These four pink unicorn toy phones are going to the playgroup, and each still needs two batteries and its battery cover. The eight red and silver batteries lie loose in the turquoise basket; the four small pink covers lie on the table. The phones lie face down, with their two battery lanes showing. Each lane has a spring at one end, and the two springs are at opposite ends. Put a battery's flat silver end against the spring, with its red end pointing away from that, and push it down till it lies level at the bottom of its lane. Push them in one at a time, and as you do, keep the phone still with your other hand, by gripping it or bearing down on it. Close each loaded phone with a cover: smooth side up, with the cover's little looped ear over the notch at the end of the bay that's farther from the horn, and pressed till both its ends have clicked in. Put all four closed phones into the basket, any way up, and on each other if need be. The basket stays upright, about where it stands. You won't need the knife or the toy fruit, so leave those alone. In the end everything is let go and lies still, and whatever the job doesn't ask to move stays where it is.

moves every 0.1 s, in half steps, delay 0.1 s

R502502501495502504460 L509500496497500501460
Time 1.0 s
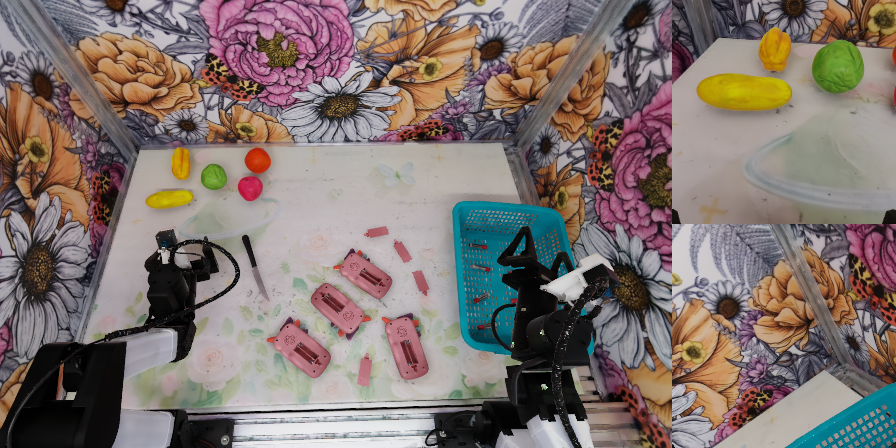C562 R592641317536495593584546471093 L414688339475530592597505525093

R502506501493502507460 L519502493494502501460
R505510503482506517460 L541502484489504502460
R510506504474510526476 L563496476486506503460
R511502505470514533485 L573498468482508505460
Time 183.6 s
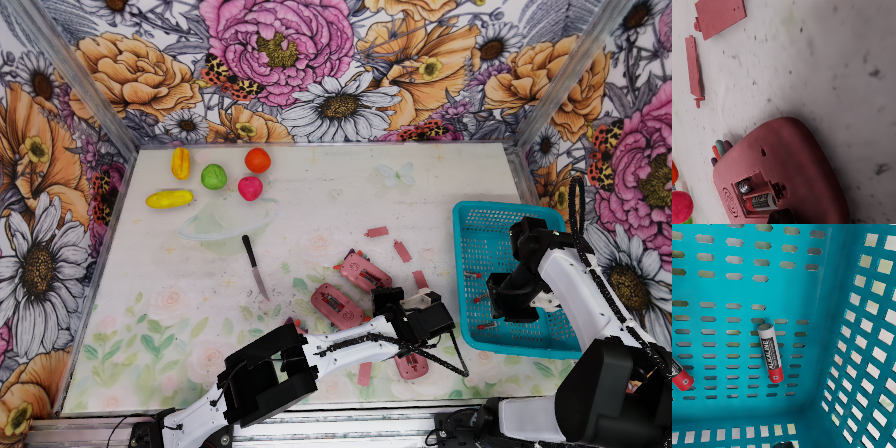C562 R586693297497598480503480402000 L527704317490564576511577437000

R512524496497502493500 L489542488489502510500
R512524496495502492500 L489542488489502510500
R512526496495502492500 L489542488489502510500
R512524493495502492500 L489542488489502510500
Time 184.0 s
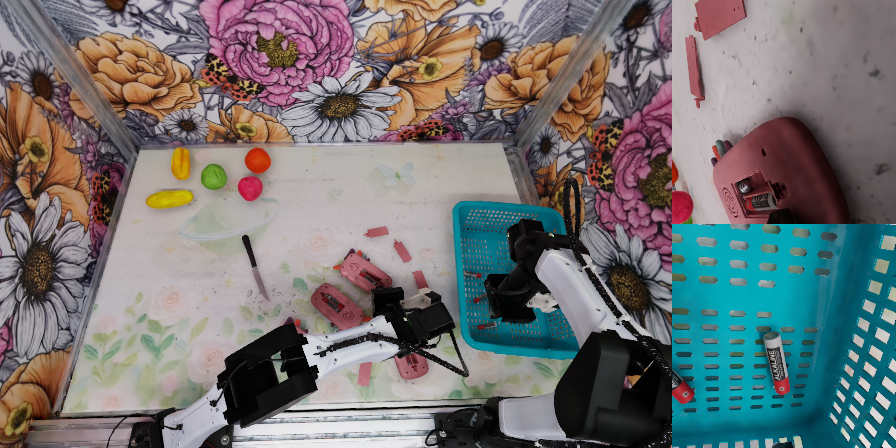C562 R587696297497598480503480402000 L527704317490564576511577437000

R511518490495502492500 L489542488489502510500
R513512491497502493500 L489540488489502510500
R513510491497502493500 L489542488489502510500
R511508490495502492500 L489542488489502510500
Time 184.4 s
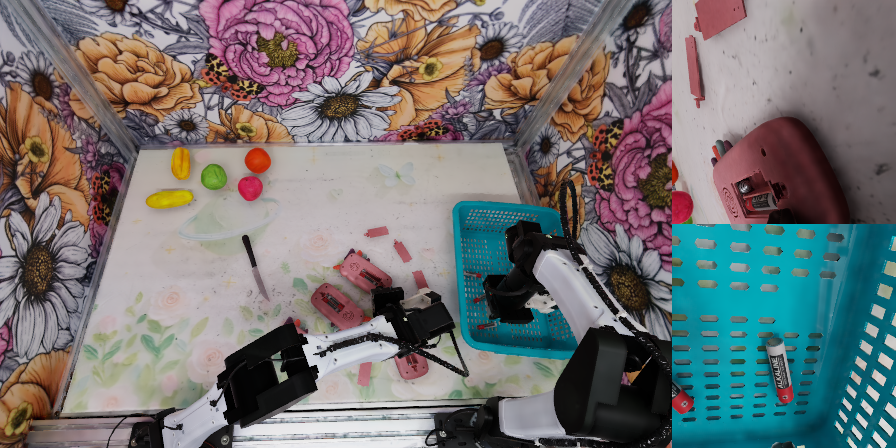C562 R587697297497598480503480402000 L527704317490564576511577437000

R511508490494502494500 L489542488489502510500
R510506492496502495500 L489542488489502510500
R507504493 L489542488489502510500
R505502496 L489542488489502510500
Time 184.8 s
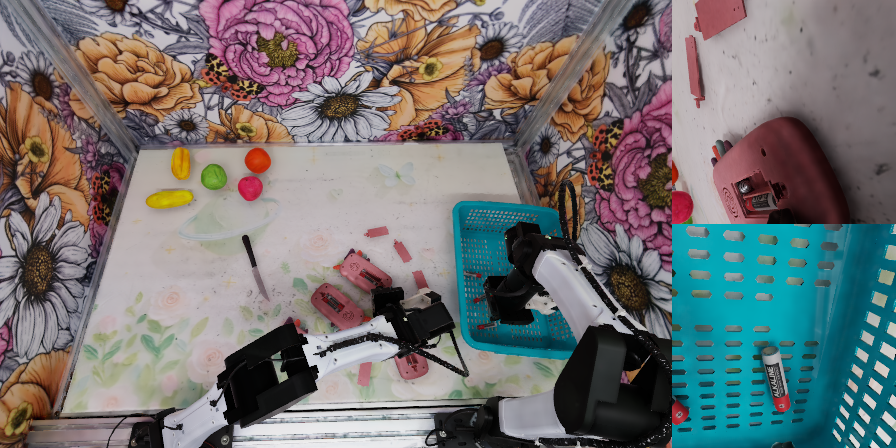C562 R588698296499598479502479402000 L527704317490564576511577437000

L489540488489502510500
L489540488489502510500
L489542488489502510500
L489542488489502510500
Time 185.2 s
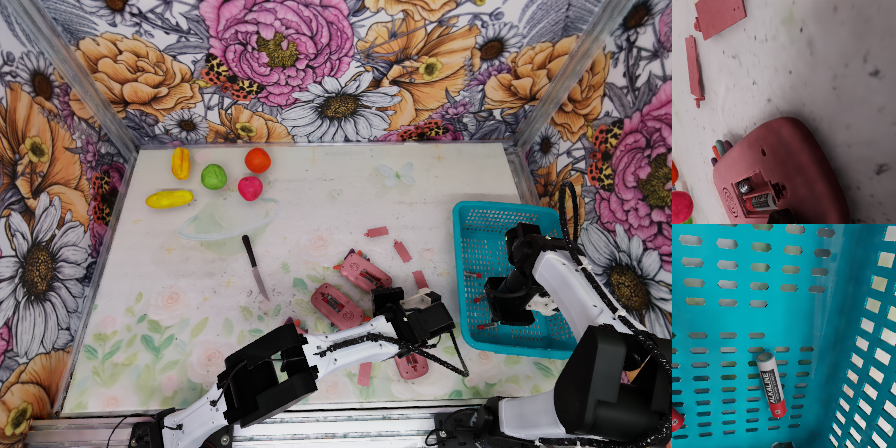C562 R588698296500598478501478402000 L527704317490564576511577437000

R498512499500500500527 L489542488489502510500
R499526497500500500527 L489542488489502510500
R498536496500500500519 L489542488489502510500
R498538499 L489540488489502510500
R500532504 L489542488489502510500
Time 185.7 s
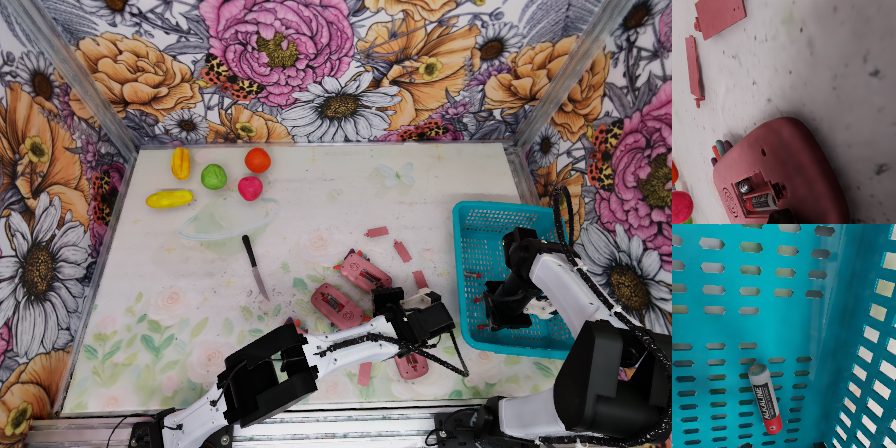C562 R588703295499597477501477403027 L527704317490564576511577437000

R500526507 L489542488489502510500
R500522507 L489542488489502510500
R500518507 L489540488489502510500
R500518504 L489540488489502510500
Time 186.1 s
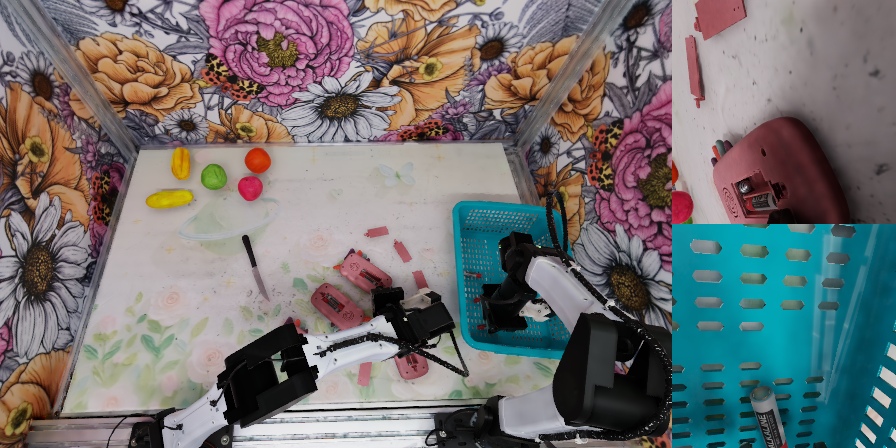C562 R588706295499597478501478403027 L527704317490564576511577437000

R500518504 L489542488489502510500
R499516502 L489542488489502510500
R498510503 L489542488489502510500
R498506503 L489542488489502510500
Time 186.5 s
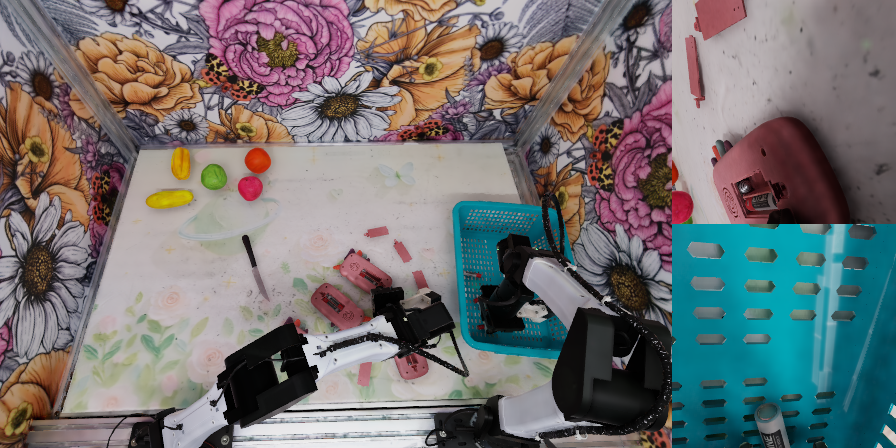C562 R588709295500598478501478402027 L527704317490564576511577437000

R499502502 L489540488489502510500
L489540488489502510500
L489542488489502510500
L489542488489502510500
L489540488489502510500
L489540488489502510500
R500502500500502500473 L489540488489502510500
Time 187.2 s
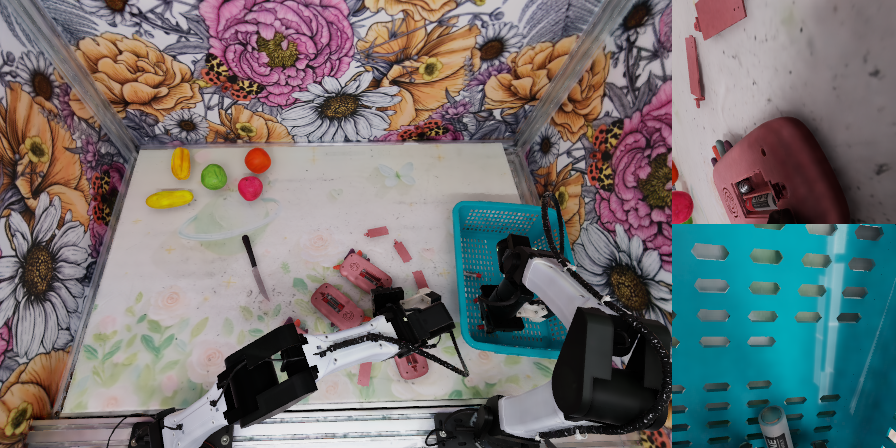C562 R588709295500598478501478402027 L527704317490564576511577437000

R500502500500502500473 L489542488489502510500
R500500500500502500490 L489542488489502510500
R497502501500500500491 L489542488489502510500
R497502501500500500491 L489542488489502510500
